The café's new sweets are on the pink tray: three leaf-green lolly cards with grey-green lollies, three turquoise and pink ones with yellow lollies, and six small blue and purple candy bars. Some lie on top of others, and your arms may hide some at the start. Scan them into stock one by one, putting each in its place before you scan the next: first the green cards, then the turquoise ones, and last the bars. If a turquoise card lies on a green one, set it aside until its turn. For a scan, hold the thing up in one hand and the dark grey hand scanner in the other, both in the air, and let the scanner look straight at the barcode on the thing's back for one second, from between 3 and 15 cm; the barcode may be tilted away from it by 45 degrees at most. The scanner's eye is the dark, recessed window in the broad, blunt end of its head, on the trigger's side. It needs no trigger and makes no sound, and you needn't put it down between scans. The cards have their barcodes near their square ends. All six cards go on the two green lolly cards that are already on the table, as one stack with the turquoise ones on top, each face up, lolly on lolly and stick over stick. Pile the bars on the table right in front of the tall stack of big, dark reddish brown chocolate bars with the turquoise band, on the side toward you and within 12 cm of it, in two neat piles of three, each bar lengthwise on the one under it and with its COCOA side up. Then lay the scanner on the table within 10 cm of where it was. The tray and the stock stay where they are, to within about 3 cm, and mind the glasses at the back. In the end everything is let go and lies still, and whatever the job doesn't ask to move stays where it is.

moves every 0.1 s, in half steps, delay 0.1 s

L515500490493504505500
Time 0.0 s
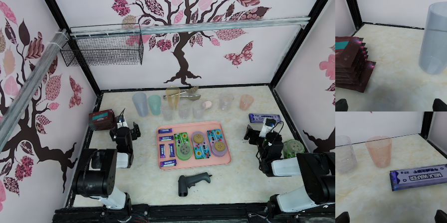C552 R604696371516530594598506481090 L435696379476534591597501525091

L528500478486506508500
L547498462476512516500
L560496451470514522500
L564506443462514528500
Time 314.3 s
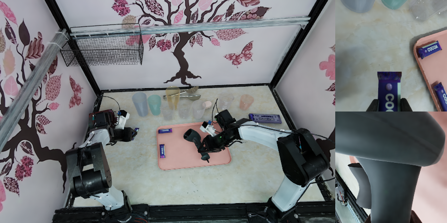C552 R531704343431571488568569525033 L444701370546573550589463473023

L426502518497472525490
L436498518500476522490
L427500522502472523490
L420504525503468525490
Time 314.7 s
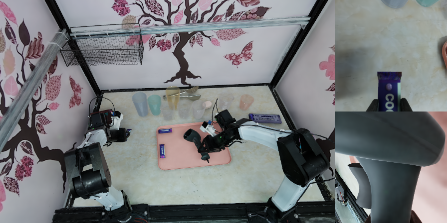C552 R531704343431571488568569525033 L435704371532579552595472484023

L433502522504472520490
L426508520504470522490
L420510520507466523490
L433510515505472519490
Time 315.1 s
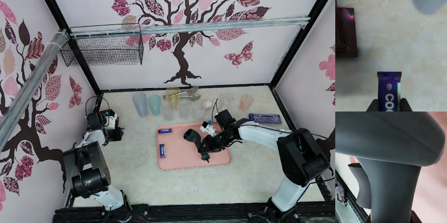C552 R531704343431571488568569525033 L424705374515581557599483497023

L432516512505470519490
L434516513507472519490
L437514514507472517490
L445518513506476515490
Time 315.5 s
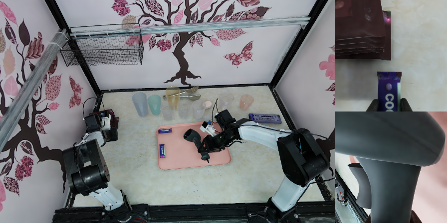C552 R531704343431571488568569525033 L415709374500581559599492510023

L456516513507480512490
L465518509506484510490
L471516507505486509490
L478506509507490506490
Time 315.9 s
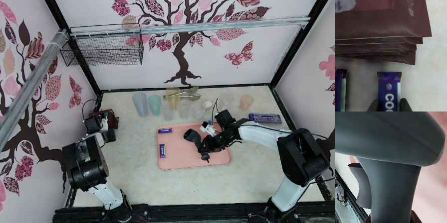C552 R531704343431571488568569525033 L410713375492580559599497517023

L484504508507492506490
L490506506506494504490
L493512503503494503490
L494516502
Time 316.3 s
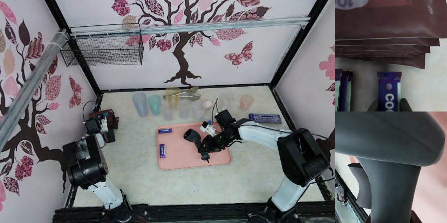C552 R531704343431571488568569525033 L409714376489579560598499519023

L493514505
L495506504
L496500506
L497496503
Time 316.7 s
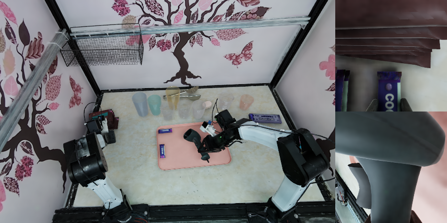C552 R531704343431571488568569525033 L408716376489579560598499519023

L497496503
L497498503
hold
hold
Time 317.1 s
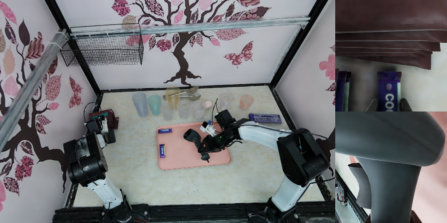C552 R531704343431571488568569525033 L408716376488579560598499520023

hold
hold
hold
L502500499500500500518
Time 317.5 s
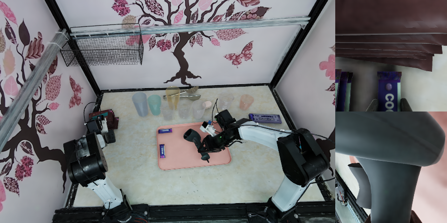C552 R531704343431571488568569525033 L408716376488578561598499521023

L502500499500502500518
L502500499500502500513
hold
hold
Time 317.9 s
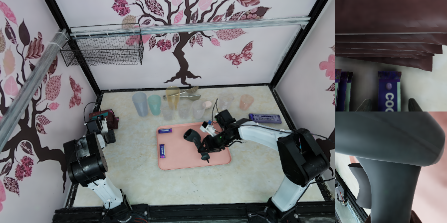C552 R531704343431571488568569525033 L408716376488578561598499521039

hold
L502484499
L502468499
L515454501496508501500
L527438504495516504500
L547438512490528508500
L567450512485540512500
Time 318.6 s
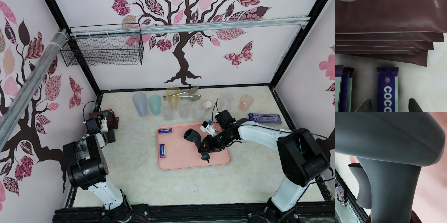C552 R531704343431571488568569525033 L410711376489580559599500517039

L585470508479546512500
L588480500475550514500
L585480497475550514500
L583480498478552515500
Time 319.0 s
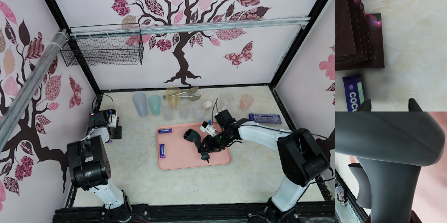C552 R531704343431571488568569525033 L424709378499585553600506492039

L583482498477552513500
L584488495477554511500
L584494495476554509500
L584496491477556507500
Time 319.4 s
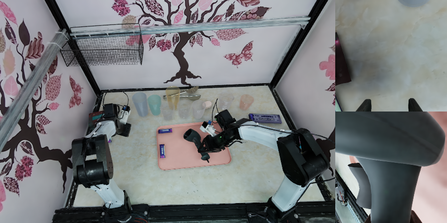C552 R531704343431571488568569525033 L436706381506589545594511466039

L588496489478556504500
L590494489480558504500
L593492490481558501500
L593492490482560498500
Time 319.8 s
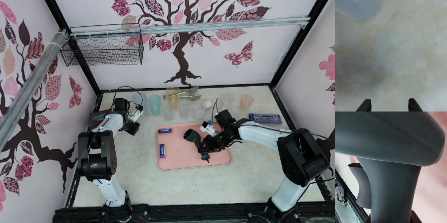C552 R531704343431571488568569525033 L449706382514592536581510442039

L592492488483560496500
L594490487483560496500
L595490484484560493500
L597488484486560492500
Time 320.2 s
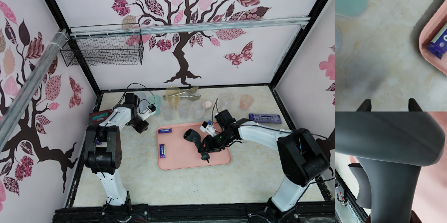C552 R531704343431571488568569525033 L463705384523594526561507421039

L594490483487560490500
L590490482489558487500
L567490480489544489500
L558490479489540489500
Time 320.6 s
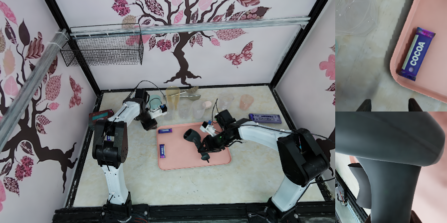C552 R531704343431571488568569525033 L475704385531593517539504408039

L553488477490534491500
L553488482490534491500
L550490479490530491500
L539492478490524491500
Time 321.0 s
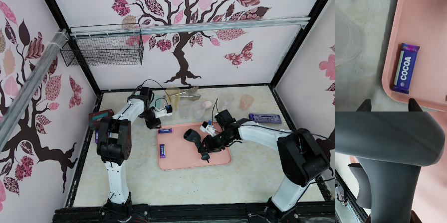C552 R531704343431571488568569525033 L481704385535593512525503403039

L532492477490520491500
L532490479491518493500
L536490482491518493500
L536490482491518493500
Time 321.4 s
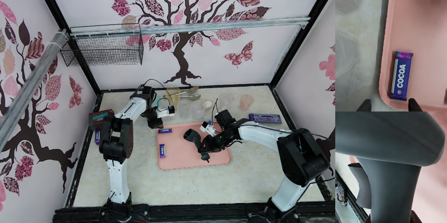C552 R531704343431571488568569525033 L484704385537592509519502402039

L535490480490518491500
L528492478489514494500
L522492479489512494500
L518492480490508495500
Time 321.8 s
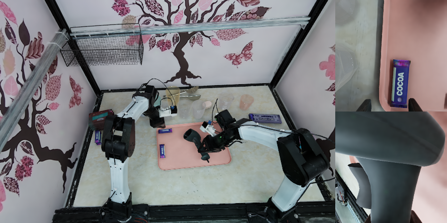C552 R531704343431571488568569525033 L486704385539592507514502401039

L515492479492508495500
L515492479492506495500
L516492481492506495500
L513492484492504495500
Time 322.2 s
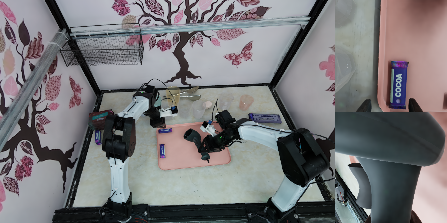C552 R531704343431571488568569525033 L487703384540592505512500401039

L508494488494504496500
L503498492
L500502494
hold
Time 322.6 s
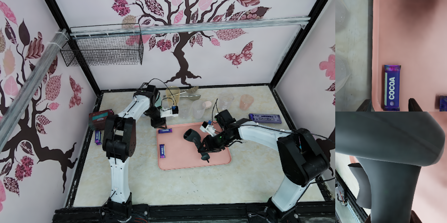C552 R531704343431571488568569525033 L489702382541591502510497401039

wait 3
L498516501
L500530500
L499540498503500501500
L499542496
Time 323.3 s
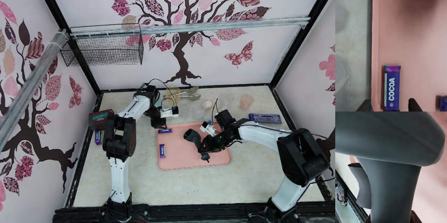C552 R531704343431571488568569525033 L489704382542591502510498401039

L499536498
L501530502
L500528500
L501530497503502501500
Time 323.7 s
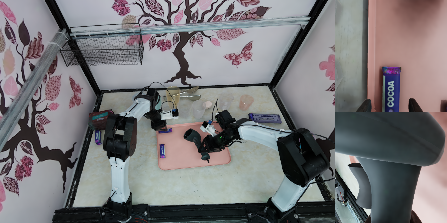C552 R531704343431571488568569525033 L489708382542591503510498401039

L500532496
L500532496
L499526498
L499518498
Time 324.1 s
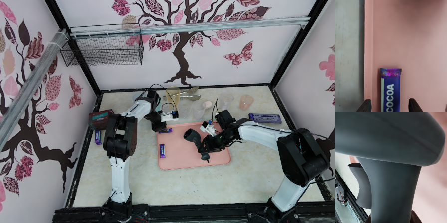C552 R531704343431571488568569525033 L489711382542591503509499400039

L499514498
L499512496
L498512494
L498512494
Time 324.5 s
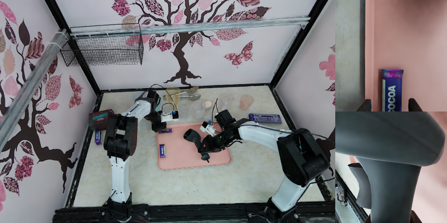C552 R531704343431571488568569525033 L489712382542591503509499400039

L498508494
L500504500
hold
hold
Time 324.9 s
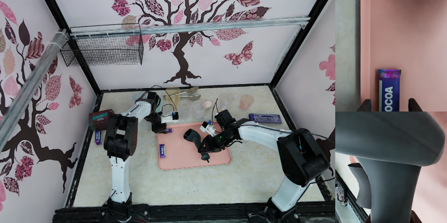C552 R531704343431571488568569525033 L489713382542591503509499400039

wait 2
L497504499
L497508499
L497514499
L498516501498500501500
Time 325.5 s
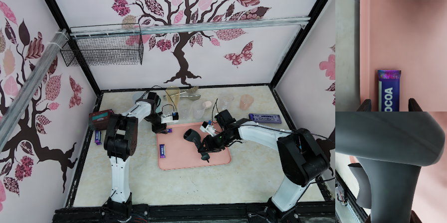C552 R531704343431571488568569525033 L489714381542591503509499400039

L499518503
L499516503
L500510504
L500504504
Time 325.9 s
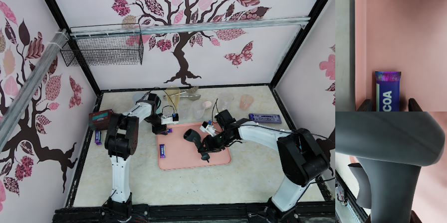C552 R531704343431571488568569525033 L489716381541591502509498400039

hold
hold
hold
L498502501498500501475
